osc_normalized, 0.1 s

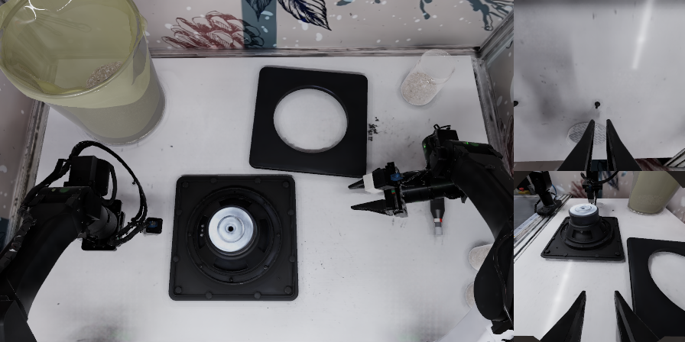R 335 -194 98, -5 88 -48, 100 6 0, 41. L 270 323 36, -4 7 -100, -100 0 4, 17. Camera 147 2 848, 31 1 -95, 0 -100 -1

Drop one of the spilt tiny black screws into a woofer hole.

[0.000, 0.000, 0.000, 0.000, 0.000, 0.000, 0.15, 0.001, -0.002, 0.003, 0.070, -0.008, 0.009, 0.64]
